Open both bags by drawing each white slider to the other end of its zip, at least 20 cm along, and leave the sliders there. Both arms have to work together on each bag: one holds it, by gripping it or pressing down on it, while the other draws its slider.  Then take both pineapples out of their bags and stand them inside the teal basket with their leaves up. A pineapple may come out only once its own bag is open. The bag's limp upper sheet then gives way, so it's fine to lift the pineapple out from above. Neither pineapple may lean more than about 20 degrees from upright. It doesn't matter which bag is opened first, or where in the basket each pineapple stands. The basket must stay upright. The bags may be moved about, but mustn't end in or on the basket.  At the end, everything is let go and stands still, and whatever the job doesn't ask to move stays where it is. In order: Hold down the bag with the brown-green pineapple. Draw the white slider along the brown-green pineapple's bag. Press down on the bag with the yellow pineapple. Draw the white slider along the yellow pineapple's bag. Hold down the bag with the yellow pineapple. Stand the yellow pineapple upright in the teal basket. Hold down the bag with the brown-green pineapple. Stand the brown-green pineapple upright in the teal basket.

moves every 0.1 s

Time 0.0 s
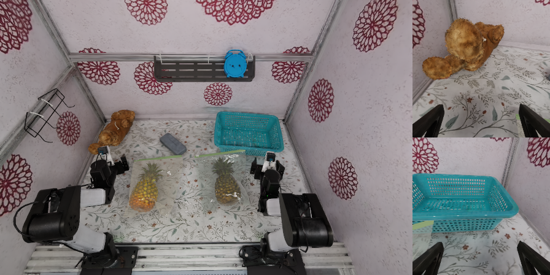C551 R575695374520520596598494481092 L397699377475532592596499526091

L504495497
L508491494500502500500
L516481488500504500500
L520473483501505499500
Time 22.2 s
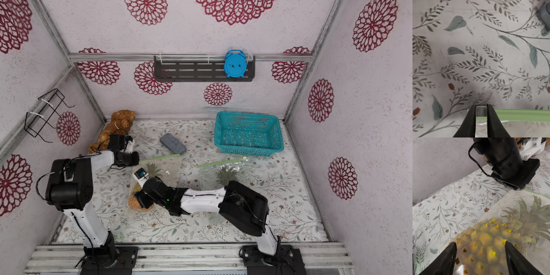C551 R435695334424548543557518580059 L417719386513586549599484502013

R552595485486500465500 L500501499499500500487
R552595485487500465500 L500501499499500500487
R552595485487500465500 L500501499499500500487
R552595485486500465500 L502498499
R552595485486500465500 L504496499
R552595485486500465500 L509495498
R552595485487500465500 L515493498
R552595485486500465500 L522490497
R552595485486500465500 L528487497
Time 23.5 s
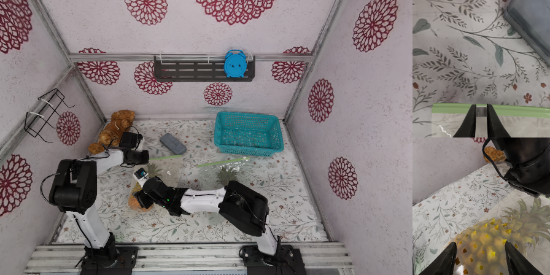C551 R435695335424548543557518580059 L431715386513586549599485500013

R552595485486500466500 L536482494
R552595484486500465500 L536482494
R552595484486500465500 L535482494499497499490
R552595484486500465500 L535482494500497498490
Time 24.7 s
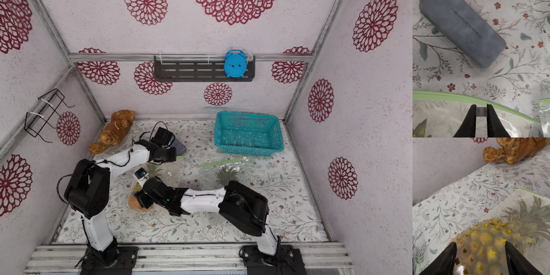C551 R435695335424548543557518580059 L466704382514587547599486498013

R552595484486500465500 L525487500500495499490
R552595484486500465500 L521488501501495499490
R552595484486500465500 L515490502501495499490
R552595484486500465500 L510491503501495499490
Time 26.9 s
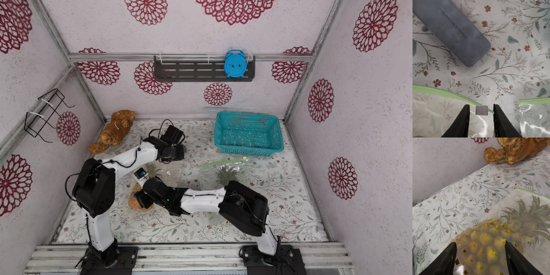C551 R435694334423548543556519580059 L473700381511587547599485504029

R504507501 L502499502
R504507501 L502498502501503499500
R504507501 L502498502
R504502501 L501491501
R503498501 L500484500
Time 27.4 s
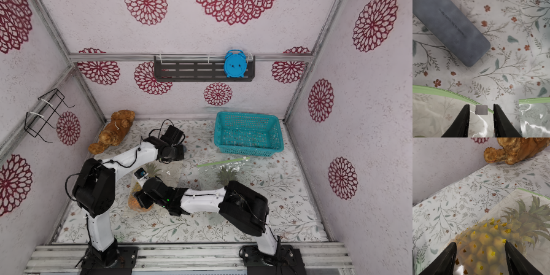C551 R435694335423548543557518580059 L473700381511587547599486503029

R503493500 L497473498
R503487499 L493462497
R506484500498501499500 L485460495502503498500
R508481500497502499500 L477460493503503498500
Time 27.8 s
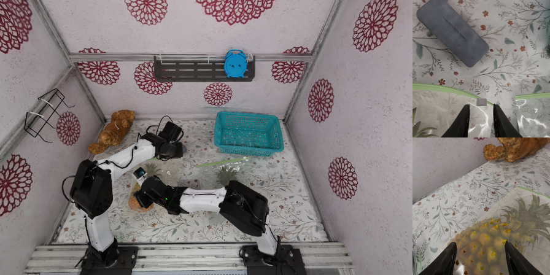C551 R435694334425551542557518580059 L471694381512587548599486501029

R513479501495504500500 L465469488504506498500
R518477502493506501500 L458479484504508499500
R524476504491509502507 L446490479503512499494
R528476506489511503507 L442490480505514499494
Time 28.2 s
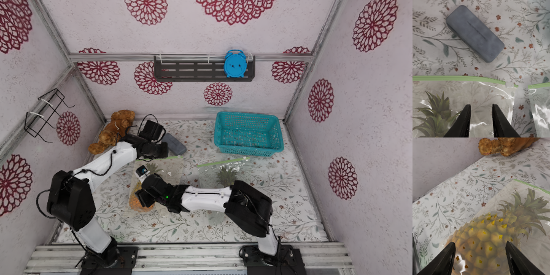C551 R439693335428555542561521576064 L455689376513586549599486497025

R534479507487513503508 L436488480508518498493
R539483507485515502505 L434485478510520498500
R541490506482516500507 L442485476511523497500
R541494506481516499505 L451486473512526497500
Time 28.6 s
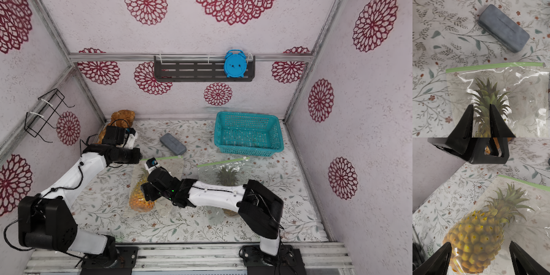C551 R447688338434560544571531564073 L429686369519583552598486487020

R536497506480516499505 L468490468512528498500
R531497506480515500500 L478492463511529498500
R522495507481515501500 L493493456511530498495
R516490508482515502500 L500493451511531497495
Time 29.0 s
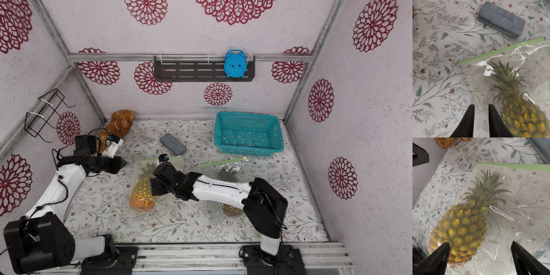C551 R456691342442570542580539545076 L417685358529578555593489466017

R508491510483515503500 L513494442512532497500
R505500511482515501500 L521494437512533496500
R500512514480515499500 L530495433512534496500
R497519515478515497500 L534496432512533495500
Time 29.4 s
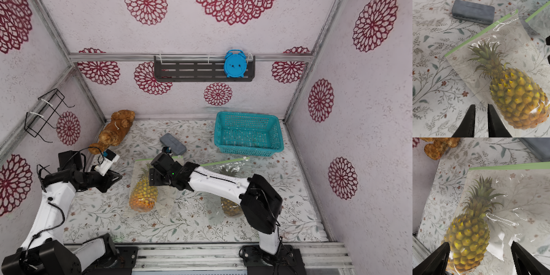C551 R454689348446575540584546527076 L418684341543573554581496441016

R494519516478515498500 L537499439511530494500
R493517515479515498500 L539500446509527494500
R494514512481514498500 L539501460507521493500
R495514510482513498500 L538502471505516493500
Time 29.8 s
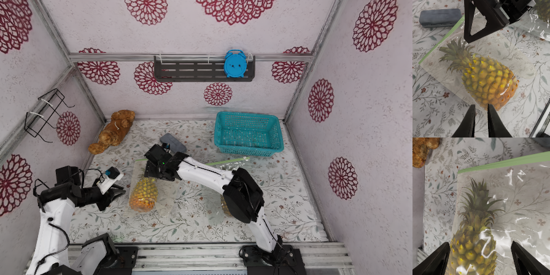C551 R449693355452581533587549507076 L426685326554569548566502425016

R499512507484511498500 L538505484503510493500
R501511505486510498500 L538507494502506493500
R503509503488508498500 L531506502501501494500
R503507502490507498500 L521504507500497495500
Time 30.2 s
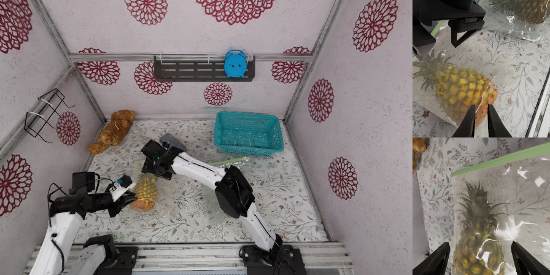C551 R446696358455585529587548495076 L438688322561566543556502417016

R505505500493505498500 L510500509500495496500
R506504499495503498500 L503500507500495496500
R507503498496502498500 L501499504500496497500
R506502499497502499500 L501500501500498497500
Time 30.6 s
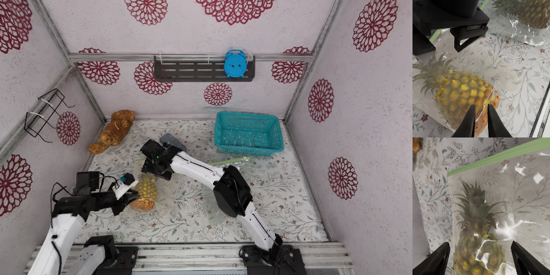C551 R447697358456586527588547491076 L439688325560566545559502419016

R505501500497502499500
R505501500497501499500 L502500499
R504501500 L502499499
R503501500 L502499499
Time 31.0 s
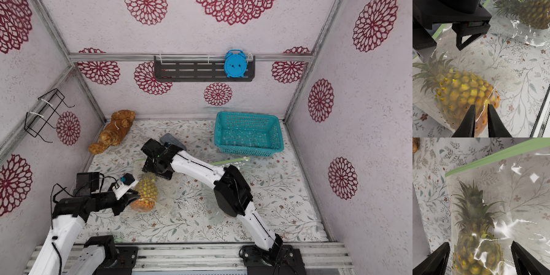C551 R448697358457587526588547489076 L439688325560565546560501420015

L502498500
L502499499
L502498499
hold
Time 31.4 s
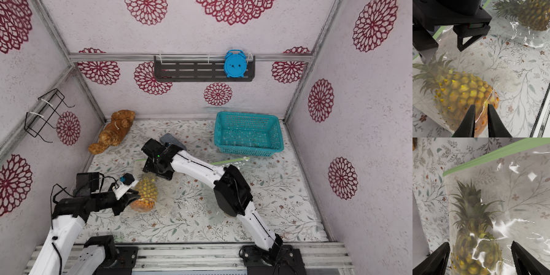C551 R448697358458587525588546489076 L440688324561564546560501420015

hold
hold
hold
hold
R495504501499498500500 L498507500
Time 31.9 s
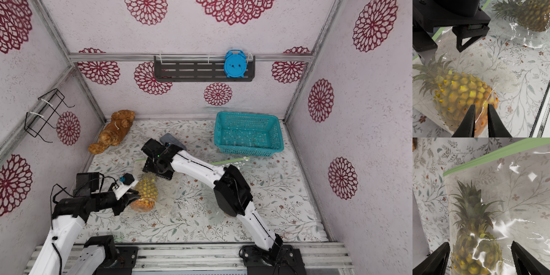C551 R448697358457587525588546489076 L440688324562564546559500420015

R491508503498496501500 L496513500
R486516504496493500500 L495521497497499502500
R484522504495491500500 L495523495496499503500
R485525504496492499500 L494524493494499505500
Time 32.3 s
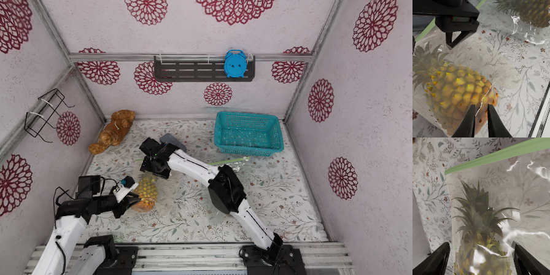C551 R443701360455587521588547491076 L439693323561565544561496421015

R488526502497494499500 L492526492493499506500
R490525500498496499500 L491525492492498507500
R489523501499497500500 L491529489490498508500
R486522503 L491528489490497508500
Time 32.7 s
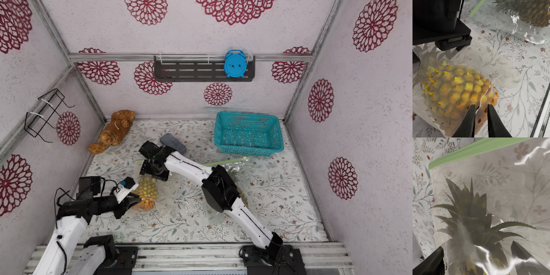C551 R440711361457589516589545492076 L439694323562564544560497420015

R483520504501498501500 L491528488489497508500
R484517503502498502500 L490528488489497508500
R487514502502498502500 L490528488489497508500
R492508501 L490528488488497508500
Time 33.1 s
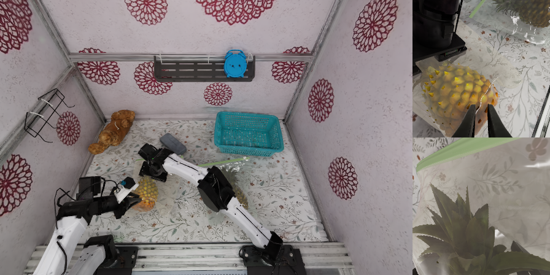C551 R437717363456589516589545492076 L439694323562564545560497420015

R493503500 L490528487488497508500
R494501499501498501476 L490528487488497508500
R494500498501498501476 L490528487488497508500
R495500498501498501487 L490528487488497508500
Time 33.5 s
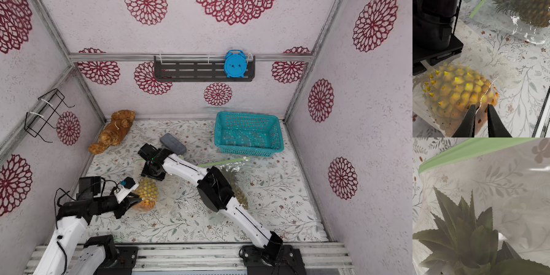C551 R436717363455588516588546492053 L439694323562564545560497420015

R497502497 L490528487488497508500
R497502497 L490528487488497508500
R498502497 L490528487488497508500
R498502497500499500460 L490528487488497508500
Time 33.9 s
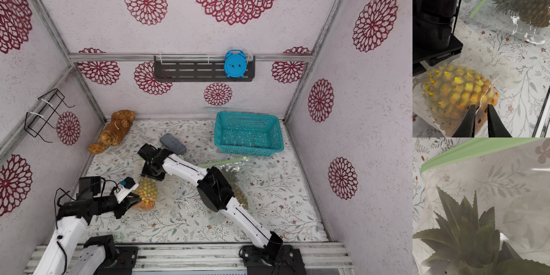C551 R435717363454587516588547493045 L439694323563564545560497420015

R499502497500499499460 L490528487488497508500
R501504497499500498464 L490528487488497508500
R501503497499500499466 L490528487488497508500
R502503497499500499466 L490528487488497508500
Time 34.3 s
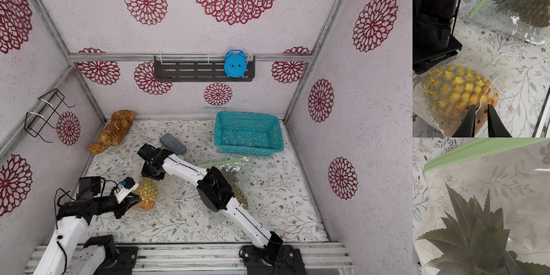C551 R435717363454587517588547494036 L439694323563564545560497420015

R502503497499500499466 L490528487488497508500
R502498500503500498490 L490528487488497508500
R502493503507500498490 L490528487488497508500
R502484509513500498490 L490528487488497508500
R503476514519500497490 L490528487488497508500
R504466521523500497490 L490528487488497508500
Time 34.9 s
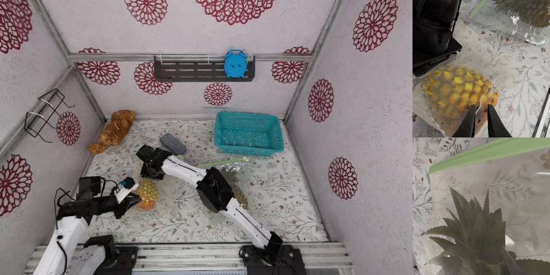C551 R434716364455586522588547498035 L439694323563564545560497420015

R506457527526500497490 L490528487488497508500
R508449533528501498490 L490528487488497508500
R509442539529502499490 L490528487488497508500
R508433540530502500490 L490528487488497508500
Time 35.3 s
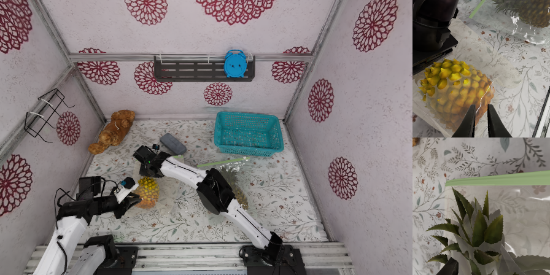C551 R435712368459583537591541508035 L439694323563564545560497420015

R507426538530502502490 L490528487488497508500
R505415535531502503490 L491522489490497508500
R504405534532502504490 L492516491491498507500
R503397530532502506490 L494506495495499505500
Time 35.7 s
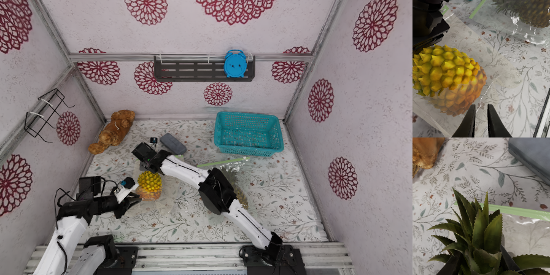C551 R436704374462577552592534517035 L439694324563564545560498420015

R500391526532502508490 L496496499498499504500
R499390523530501509490 L495489500500500503500
R499392520528501510490 L493482502503500502500
R500403518524502510490 L488478498503500502500
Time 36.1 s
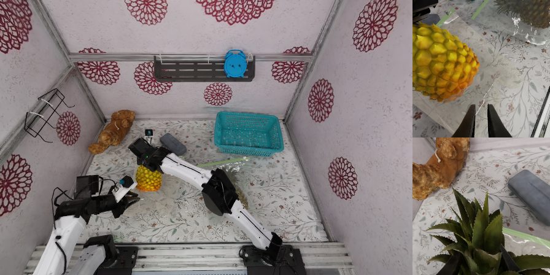C551 R435689379462564567592527527035 L437691324561564547561499421015

R503414515520503510490 L485478491
R503427512515503510490 L482478484500503501500
R504435509512503510490 L482478478499505500500
R504439507511503511490 L488482477499507500500
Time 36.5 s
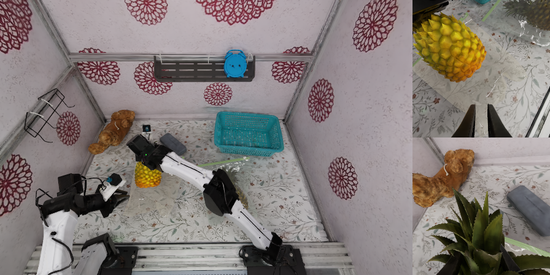C551 R435683381462559571593525529035 L429684322557564551566501425015

R504442506510502511490 L495485477499508499500
R504444506509502511490 L504491481499509499500
R504445506509502511490 L506493487499507499500
R504450505508503510490 L507495491499506499500
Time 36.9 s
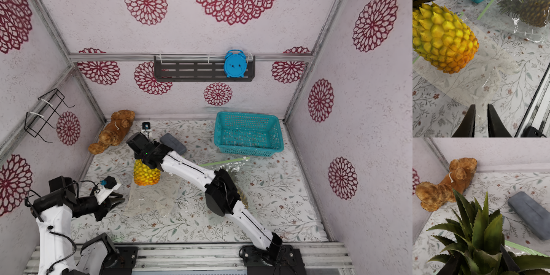C551 R435676381460554574591527530035 L428683318559565548562501422015

R504462505506502507490 L505495494500504499500
R503481504503502504490 L504495496500503499500
R501498503 L503494497
R499506501 L503495498
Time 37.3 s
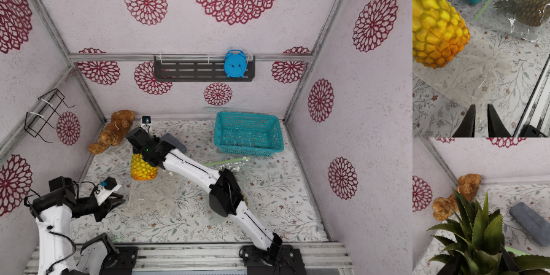C551 R436667382458548577590531530035 L428682318561564547560501420015

R499507501 L502497499
R499507501
R499507501
R499506501
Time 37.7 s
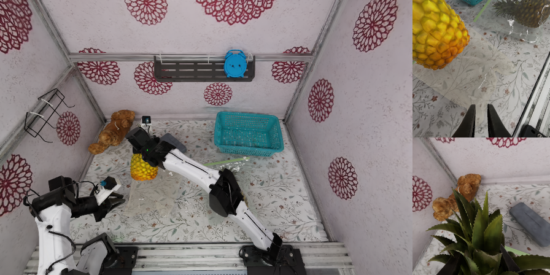C551 R436667382458548577590531530035 L428681318561564547560501420015

R499506500
R499507500
R500510500
R500510500
R500509500
R500509500
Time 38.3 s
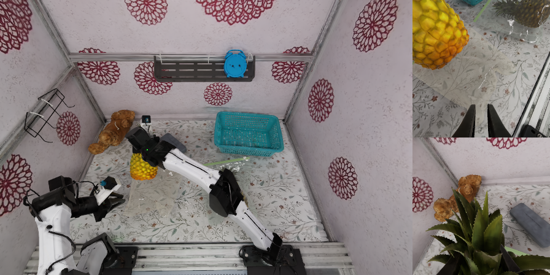C551 R436666382457548577590532530035 L428681318561564547560501420015

R500509500
R500507500
R500504500
R500503500
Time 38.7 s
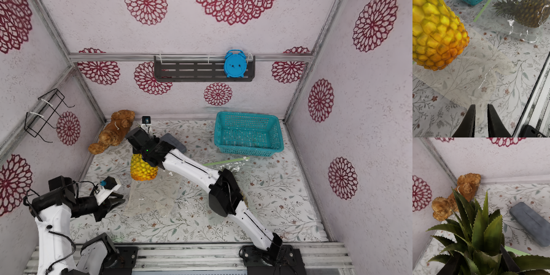C551 R435667382458549577590531530035 L428681318561564547560501420015

R500503500
R500502500
hold
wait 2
R506498502501500499490
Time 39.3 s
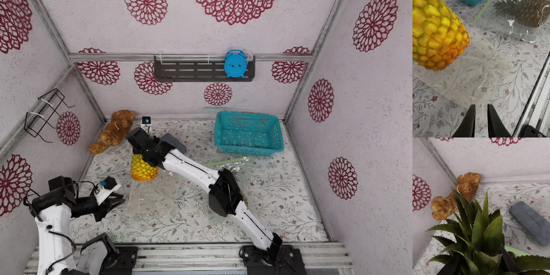C551 R436668382458549577590531530035 L428681318561564547560501420015

R512495504503501499490
R523488508506502499490
R532469512510502501490
R543439517517503505490
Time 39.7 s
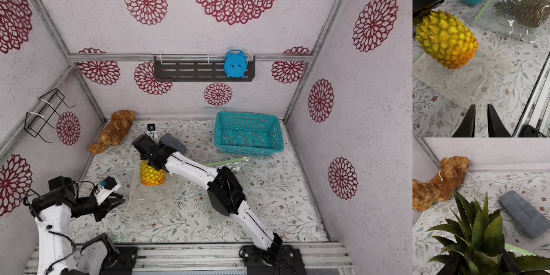C551 R442681383465556575594522528035 L428681318561564547560501420015

R548417521523504508490
R557408525527505508490
R562411527529505506490
R568418528530506504490
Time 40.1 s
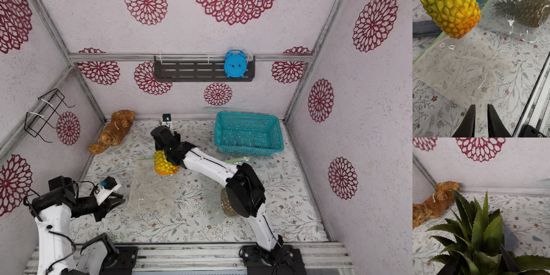C551 R461667391468542585594518527035 L428681318561564547560501420015

R572422528530506502490
R572422527531506502490
R572420526531505501490
R571423525531504502490
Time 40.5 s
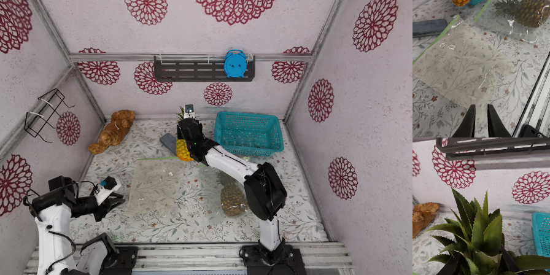C551 R485656402476524594597510522035 L428681318561564547560501420015

R569427523529503501490
R567438523527501501490
R564447523524500501490
R562455524522498501490
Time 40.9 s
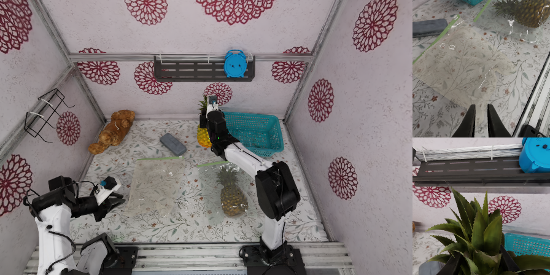C551 R510649414484508598599505516035 L428681318561564547560501420015

R559459524521498500490
R553462522520497500490
R547469521519496499490
R537482519515496498490
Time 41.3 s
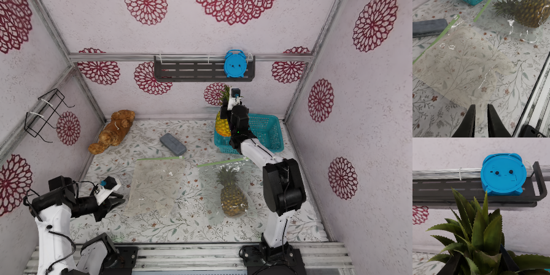C551 R531643423487495599599504513035 L428681318561564547560501420015

R530491517512496498490
R520496512511496498490
R514497507511496498490
R508506503511496499490
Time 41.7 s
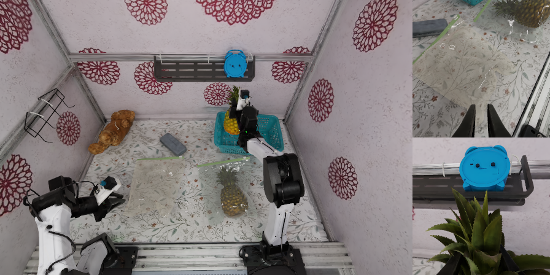C551 R540648429486491599599502514035 L428681318561564547560501420015

R504516500510497499490
R501529498508497499490
R499535497508498499490
R499532496508498499490
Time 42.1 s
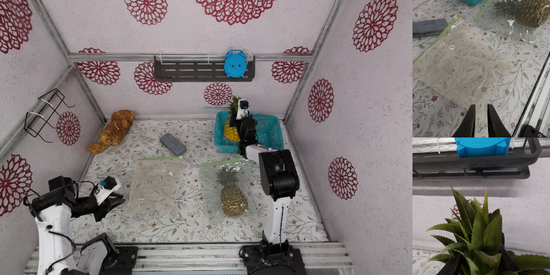C551 R541665430485492598599502516035 L428681318561564547560501420015

R500526496510499499490
R500516495510499499490
R500510495511499499490
R499502495510499500490
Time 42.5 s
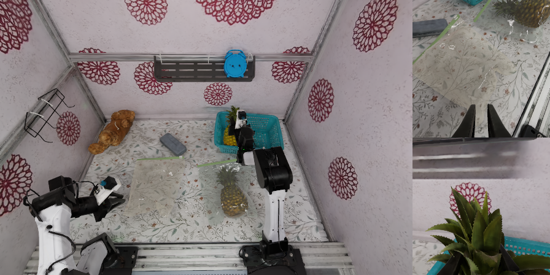C551 R541677429484492598599502516035 L428681318561564547560501420015

R499499496510499500490
R499497496509499499490
R499501496507499499490
R499501497505499499490
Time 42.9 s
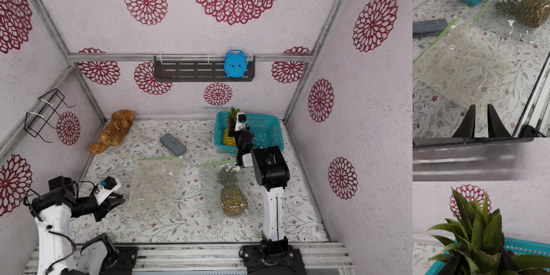C551 R541679429484485598599502516035 L428681318561564547560501420015

R499501497503499499490
R499502497
R499502498
R499502498
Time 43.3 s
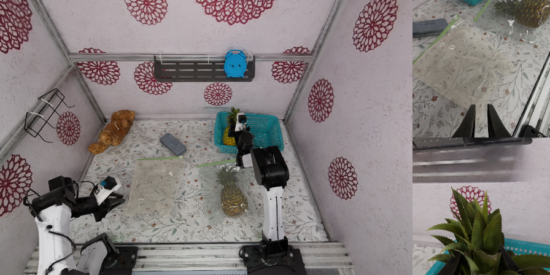C551 R541679429484484597599502516035 L428681318561564547560501420015

R499502498
R499502498
R499502499
hold
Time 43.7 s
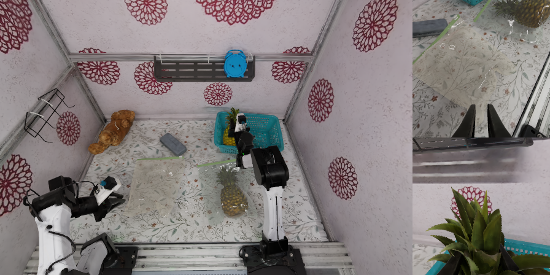C551 R541679428483483597599501517035 L428681318561564547560501420015

hold
hold
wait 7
R501500500499500499506
R500499500
